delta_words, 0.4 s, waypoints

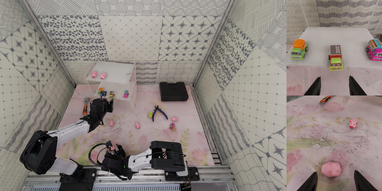R -189 839 249, -47 53 71, 82 -3 57, 62. L -234 709 534, 12 35 93, 99 1 -13, 48. Camera 903, 0 77 63, 100 -1 0

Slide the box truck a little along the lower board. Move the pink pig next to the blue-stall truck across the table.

R left 25 down 13 away 9 tipnear 2 ccw 2 tipleft 4 open 1 L right 2 up 2 away 41 tipaway 2 ccw 2 tipright 1 close 1
